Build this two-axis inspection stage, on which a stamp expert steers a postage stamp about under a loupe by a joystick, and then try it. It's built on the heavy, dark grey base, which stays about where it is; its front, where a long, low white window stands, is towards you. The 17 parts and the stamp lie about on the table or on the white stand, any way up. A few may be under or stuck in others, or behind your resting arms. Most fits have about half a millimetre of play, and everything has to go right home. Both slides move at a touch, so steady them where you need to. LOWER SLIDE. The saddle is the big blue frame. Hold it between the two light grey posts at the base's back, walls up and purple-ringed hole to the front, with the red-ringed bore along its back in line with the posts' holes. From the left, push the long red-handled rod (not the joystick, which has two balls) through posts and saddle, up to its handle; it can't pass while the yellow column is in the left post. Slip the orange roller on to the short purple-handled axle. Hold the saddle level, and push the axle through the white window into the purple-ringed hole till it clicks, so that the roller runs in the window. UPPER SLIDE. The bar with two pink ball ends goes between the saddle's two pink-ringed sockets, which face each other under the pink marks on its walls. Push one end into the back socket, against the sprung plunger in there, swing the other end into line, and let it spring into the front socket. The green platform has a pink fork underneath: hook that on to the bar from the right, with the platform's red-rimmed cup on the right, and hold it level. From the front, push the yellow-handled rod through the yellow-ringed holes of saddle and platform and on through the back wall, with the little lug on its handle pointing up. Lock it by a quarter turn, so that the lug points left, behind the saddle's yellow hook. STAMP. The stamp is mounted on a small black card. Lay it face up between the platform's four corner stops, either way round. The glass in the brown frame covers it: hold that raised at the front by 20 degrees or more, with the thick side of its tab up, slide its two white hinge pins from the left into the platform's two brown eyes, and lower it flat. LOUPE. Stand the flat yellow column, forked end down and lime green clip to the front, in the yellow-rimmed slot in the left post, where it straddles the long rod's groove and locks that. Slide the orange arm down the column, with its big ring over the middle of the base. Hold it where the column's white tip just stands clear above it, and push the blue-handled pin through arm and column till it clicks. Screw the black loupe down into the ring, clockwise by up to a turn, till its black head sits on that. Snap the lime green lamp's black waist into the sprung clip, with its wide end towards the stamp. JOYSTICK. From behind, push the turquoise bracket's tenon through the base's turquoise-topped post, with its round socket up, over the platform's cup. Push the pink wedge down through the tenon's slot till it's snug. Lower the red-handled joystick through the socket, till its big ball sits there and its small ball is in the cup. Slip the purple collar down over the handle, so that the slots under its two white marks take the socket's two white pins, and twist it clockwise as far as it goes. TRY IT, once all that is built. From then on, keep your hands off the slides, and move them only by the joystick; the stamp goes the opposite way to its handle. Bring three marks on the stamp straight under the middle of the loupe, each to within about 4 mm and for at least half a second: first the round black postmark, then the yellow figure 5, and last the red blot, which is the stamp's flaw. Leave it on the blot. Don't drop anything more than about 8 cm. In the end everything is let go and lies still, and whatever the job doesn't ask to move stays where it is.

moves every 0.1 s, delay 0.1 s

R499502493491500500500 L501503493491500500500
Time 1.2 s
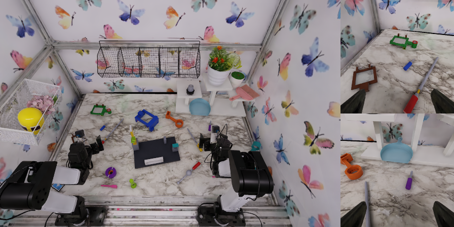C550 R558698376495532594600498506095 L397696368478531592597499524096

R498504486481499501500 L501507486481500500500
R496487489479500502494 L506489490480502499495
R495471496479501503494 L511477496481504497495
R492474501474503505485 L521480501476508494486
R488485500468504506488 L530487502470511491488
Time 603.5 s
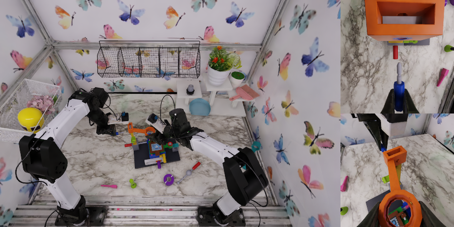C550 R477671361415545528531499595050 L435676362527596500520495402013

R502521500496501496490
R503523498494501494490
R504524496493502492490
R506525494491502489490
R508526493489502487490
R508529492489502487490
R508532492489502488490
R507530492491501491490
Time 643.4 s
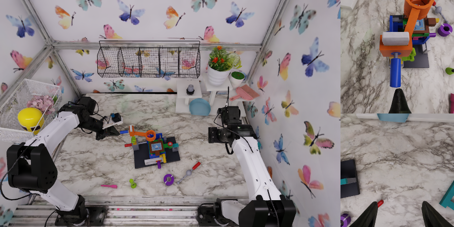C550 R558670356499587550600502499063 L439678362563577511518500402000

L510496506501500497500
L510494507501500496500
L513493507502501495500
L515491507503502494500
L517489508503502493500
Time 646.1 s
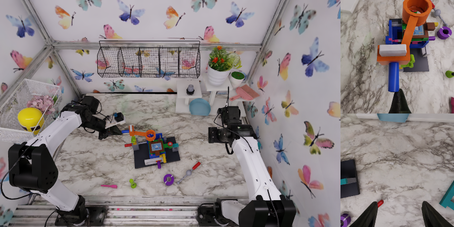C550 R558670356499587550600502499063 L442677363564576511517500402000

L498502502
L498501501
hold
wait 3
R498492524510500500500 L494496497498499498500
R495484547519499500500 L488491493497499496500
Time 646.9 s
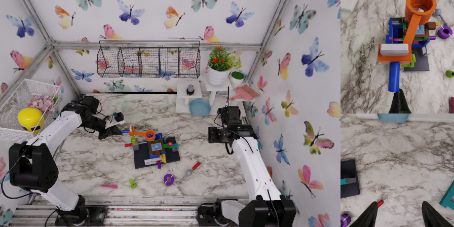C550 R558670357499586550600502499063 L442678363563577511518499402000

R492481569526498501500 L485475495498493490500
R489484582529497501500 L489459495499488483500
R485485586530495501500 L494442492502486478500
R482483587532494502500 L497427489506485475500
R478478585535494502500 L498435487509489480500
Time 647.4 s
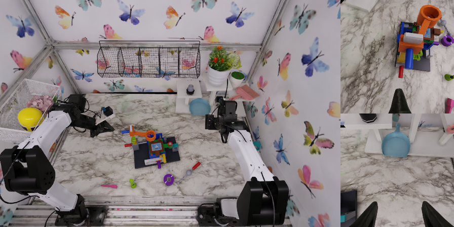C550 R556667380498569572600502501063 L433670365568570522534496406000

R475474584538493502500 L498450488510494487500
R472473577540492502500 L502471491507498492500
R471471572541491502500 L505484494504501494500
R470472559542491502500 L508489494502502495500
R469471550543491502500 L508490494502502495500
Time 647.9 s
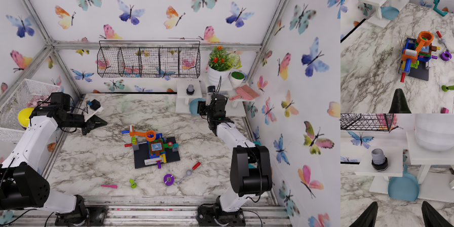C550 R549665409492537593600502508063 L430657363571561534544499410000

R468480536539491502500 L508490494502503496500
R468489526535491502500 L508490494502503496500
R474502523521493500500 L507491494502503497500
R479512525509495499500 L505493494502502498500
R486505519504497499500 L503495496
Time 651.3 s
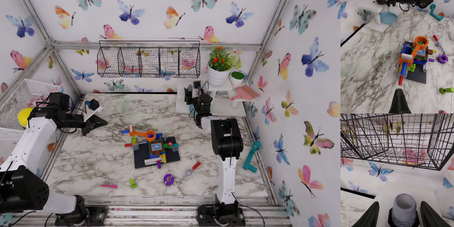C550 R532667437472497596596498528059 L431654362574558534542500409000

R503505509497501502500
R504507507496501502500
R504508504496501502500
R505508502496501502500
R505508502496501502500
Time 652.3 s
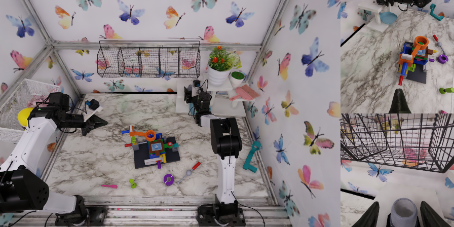C550 R531668440472499596596500528059 L431654362574558534542500409000

R502501500
hold
hold
hold
R501499500500500500460
R501499500500500500460
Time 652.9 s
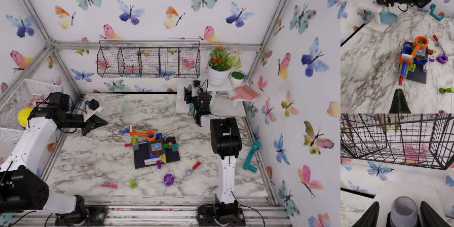C550 R532669440472500596596500528049 L431654362574558534542500409000

R501500500500500500461
R501500500500500500466
R501500500500500500465
R501500500500500500465
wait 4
R500493497
R500485493
R500486482
R500486470
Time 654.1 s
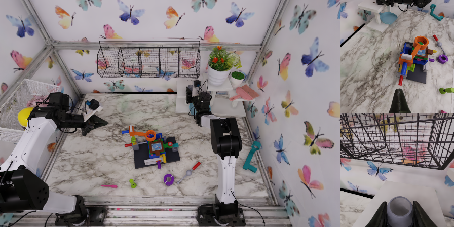C550 R532669439473500596596500527036 L431654362574558534542500409000

R499493451493497506490
R496499441486493511490
R498500429476490520490
R501500421467488526490
R501493425466489530490
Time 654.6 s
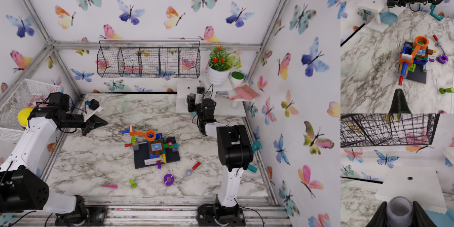C550 R533670420468514594594516530036 L431654362574558534542500409000

R498487433467491532490
R488495447467491532490
R481508456463490532490
R477515466461491531490
R476509473461492531490
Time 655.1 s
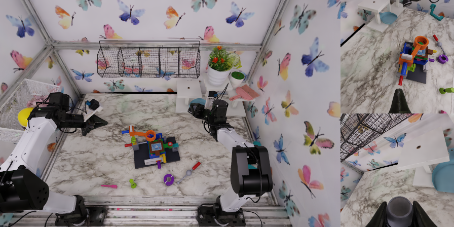C550 R534668399452534581577560521036 L431654362574558534542500409000

R476495481464494531490
R475493486465494530490
R476498486462495529490
R476502484459495529490
R477499482458496528490 L511494518509504500514
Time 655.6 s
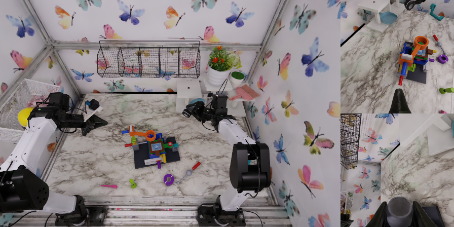C550 R527668396434544561549587491036 L431654362574558534542500409000

R478494482459497527490 L522489536518507501509
R479490481458497526490 L540485549525511501520
R480488480458497526490 L551479555529513500512
R481486479457498525490 L561473552530513498521
R483485478456498525490 L565471548530513497514
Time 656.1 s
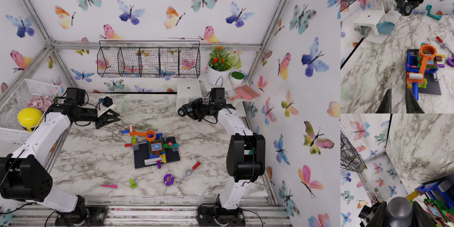C550 R521666394421545542524585453036 L443655371578553532530512406022

R484483479458499523490 L569471539528512495520
R486481482459499522490 L571470534528511494513
R490483489472498515490 L572470525526511492519
R493485497485498510490 L573469520526510490513
R495490497493498506490 L572471512523510489518
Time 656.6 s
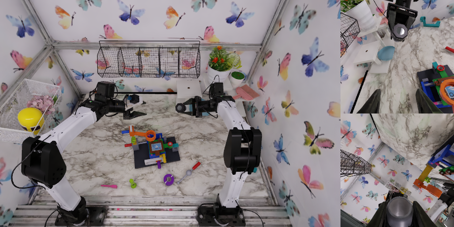C550 R517662391411539524504559419036 L473652382587541526510538408052

R496493495496498504490 L570473507521509489512
R496494494497498504490 L556483505514506493509
R496494495499497503490 L542491506507502496500
R496494495499497503490 L521491509504499497500
R496494495499497503490 L508489511503497498500
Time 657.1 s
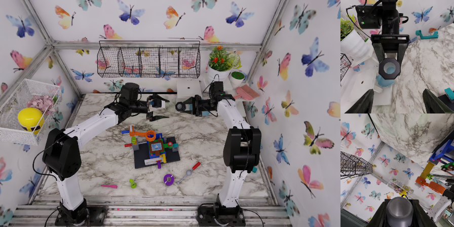C550 R517660392410538522502554416036 L501652380594530517499551414072

R496495495500498503490 L501487511504496497500
R497497496 L500485510504497497500
R498499497 L500487509504497498500
R498500498 L499487508504497498500
R499500499 L499489507503498498500
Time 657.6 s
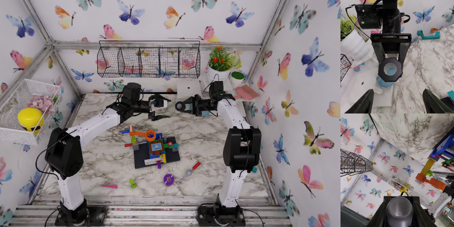C550 R516659391409536521502553416036 L502651381594530518500551414072

L499493505502498498500
L500496503
L500499501
hold
hold
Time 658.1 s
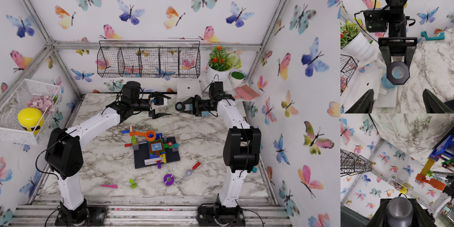C550 R516660391409536521502554416036 L503648383594527520503554416072

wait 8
L505503501
L510504503498499500500
L512505505
L514505505
L518502505
L519499506
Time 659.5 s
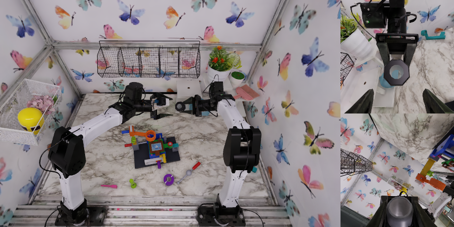C550 R516659391409536521502554416036 L505652384594528521503551414072

L516496505
L515497504
L514497504
L514497504
L512497503
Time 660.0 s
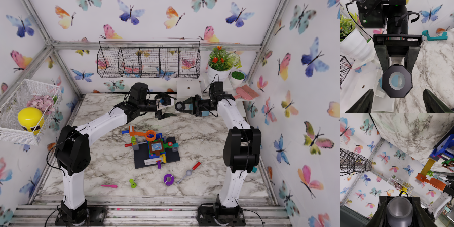C550 R516659391409536521502554416036 L510652385594528521504552414072

L511498503
L512497503
L513498503
L513498502
L510498502
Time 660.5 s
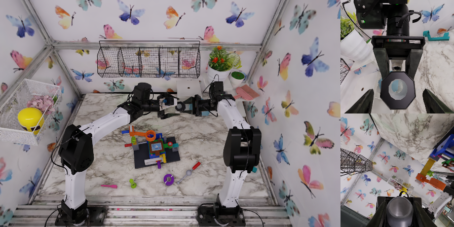C550 R516659391409536521502554416036 L513653386594528521504552414072

L507497502
L505496502
L505495502
L505495502
L505496501
L504498500
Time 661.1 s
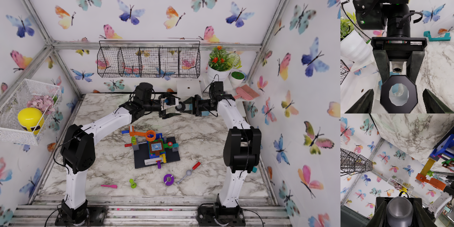C550 R516659391409536521502554416036 L514653386594528521504552415072

L503500500
L501500500
L500499501
hold
L500499500500500499460
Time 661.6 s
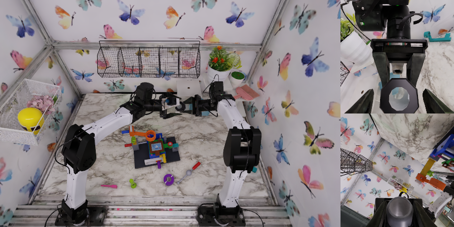C550 R516659391409536521502554416036 L515653386594528521504552415072

L499499500500500499460
L499500500500500500460
L499500501500500500460
L499500500500500500460
L499500500500500500460
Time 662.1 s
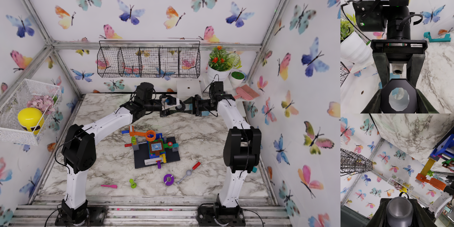C550 R516659391409536521502554416036 L515653386594527521504552415046

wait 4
R500501500500500499517
R500501499500500499517
R500501500500500500516
hold
hold
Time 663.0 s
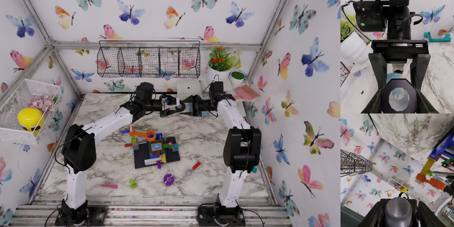C550 R516659391409536521502553415051 L515653386594527521504552415046

hold
hold
hold
hold
hold
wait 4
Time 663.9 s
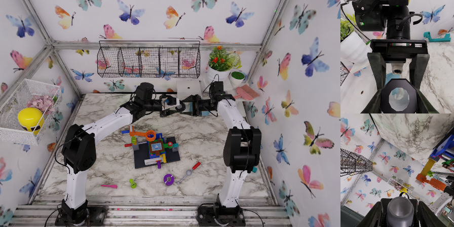C550 R516659391409536521502554416051 L515653386594527521504552415046

hold
R508499492499498499500
R516498485498496499500
R523494488502496499500
R528488495507497499500
R524492505519496498500
R519498513529495497500
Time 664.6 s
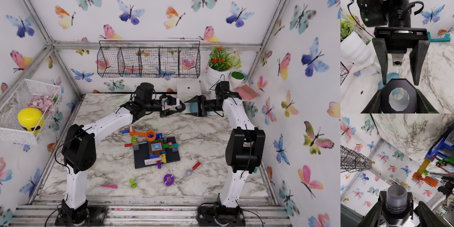C550 R523657389410537521505559419051 L515653386594527521504552415046

R512509514537492496500
R509516514542491495500
R508518510541491494500 L498510503486489504490
R507513508541492494500 L495522506471479508490
R507506506539493494500 L494526503462471510490
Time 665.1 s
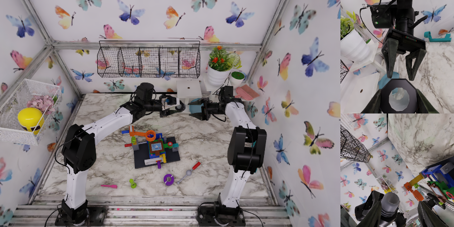C550 R528664392410533527515584447051 L515654387593530523507548412046

R506503504537493494500 L495523498460468510490
R506502503536493494500 L493516494463466509490
R506504502536494494500 L490512492466464509490
R505506501537494493500 L484511490469462510490
R505505501539494493500 L479507489471461510490
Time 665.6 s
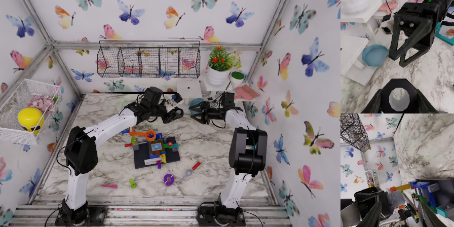C550 R529670391410529532525596484051 L514664384576555535537509407046

R504503500544493491500 L473503486474459510490
R503503498547493490500 L469500484477457510490
R501503495550493488500 L463497481481455511490
R499502492551493487500 L458493479484454511490
R496499489552493487500 L453486477489452511490
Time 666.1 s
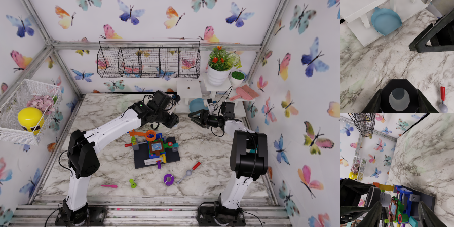C550 R530676388410523537535588530051 L508669378548576544575491434046

R494497487552493487500 L448480476493451511490
R490494484552494487500 L444474476500451510490
R488492481552495487500 L441470475504452510490
R484488476552495488500 L439468476510453509490
R482485474552496488500 L440465478516454508490
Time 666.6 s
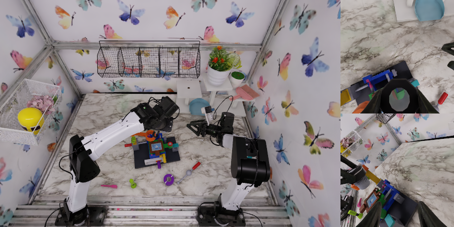C550 R527679378410516541543553573051 L495666369512583554598497483046

R483484471550497489500 L445464481522458505490
R483484468548498489500 L451463482526461503490
R487492470534500493500 L462483484518475505490
R489499474521500496500 L472502485509488507490
R495501488511502498500 L478506490504495508490
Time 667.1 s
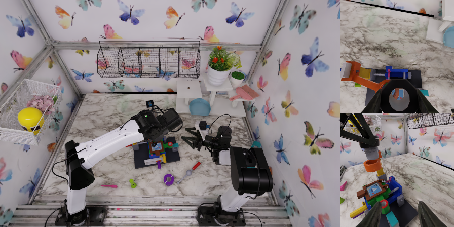C550 R520678363409506540540508591051 L484660362485572568597498523046

R498499498506502499500 L484498496504497506490
R499496504504503499500 L489490499504498504490
R499497504502502499500 L489490498504498504490
R499499504 L489490498503499504490
R500502504 L488490498503499505490
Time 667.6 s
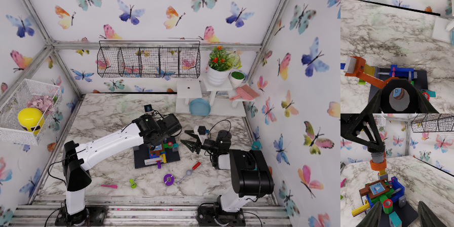C550 R519677360409504540540500592051 L482663360482571568597500526046

R500503504 L489490498503499504490
R500502503 L492491498502499503490
R500502503 L494495498501500503490
R500502502 L497499499
R500501502
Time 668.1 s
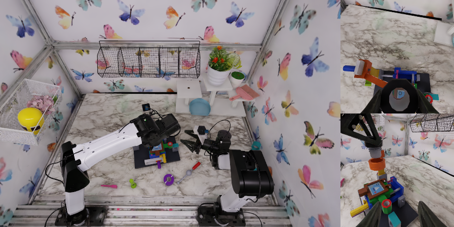C550 R519677361409505541541500591051 L479661360479569570596502527046

hold
hold
hold
hold
hold
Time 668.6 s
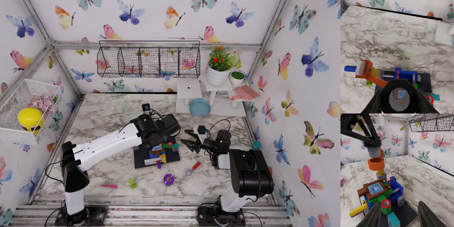C550 R519677361409505541542500591051 L479661360479568570596502527046

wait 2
L502503500
L503506500500500501490
L504509500
L503510500501500502490
L502509500
L502506501
L503503502
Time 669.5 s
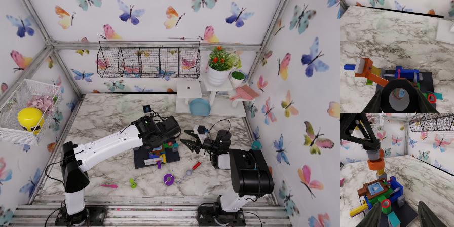C550 R519678361409505541542500591051 L479662359478568570596505526046

L502502503
L502502503
L502503502
L502503502
L501503501
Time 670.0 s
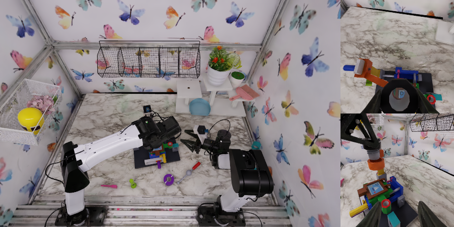C550 R519678361409505541542500591051 L479662360478567570596504526046

L501504501
L501504501
L501504501
L501503500
L501503500
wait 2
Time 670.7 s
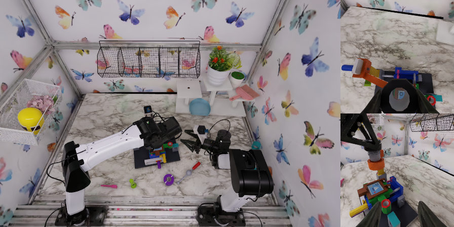C550 R519678361409505541542500591051 L479663360477567570596504527046

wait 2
L499500501
L499502502
L498503502500500499490
L497505502
L497507502
L497506501
L498503501
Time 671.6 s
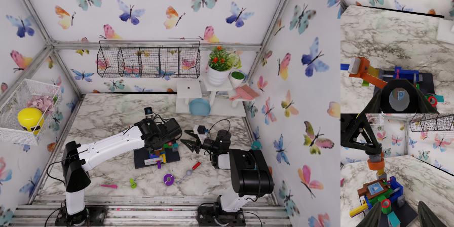C550 R519678361409505541542500591051 L480666360477567570596505527046

L498503501
L498502501
L497502501
L497503500
L497504500
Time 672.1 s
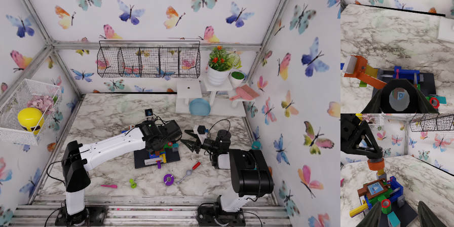C550 R519678361409505541542500591051 L480668360477567570596505527046

L498502500
L500500500500500500490
hold
hold
L499500502
L512499504497515497509
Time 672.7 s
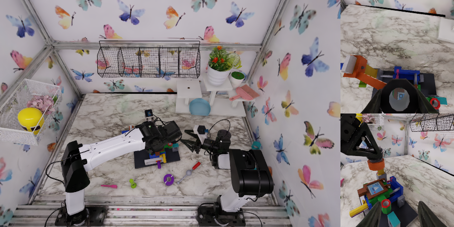C550 R519678361409505541542500591051 L480669360477566571596505527046

L524498506494531494500
L524497504494541494500
L524494503495545493500
L523495501497547495500
L522494499499548497500
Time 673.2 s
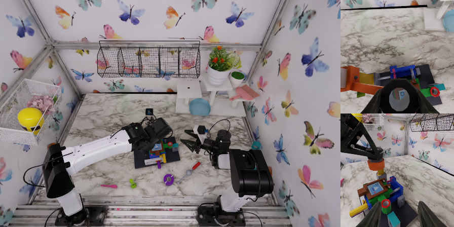C550 R519678361409505541542500591051 L480669361495570571600505502046

L521495496500549498500
L520495494500550498500
L517498491500550499500
L514500488499550500500
L513500487500549499500
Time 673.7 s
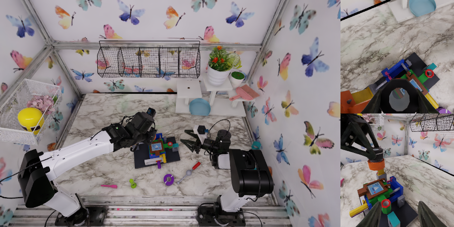C550 R519678361409505541542500591051 L480669361526573563590505456046

L512499486500549498500
L508502483498548499500
L505504480497548499500
L503504479497547499500
L501504479496546500500
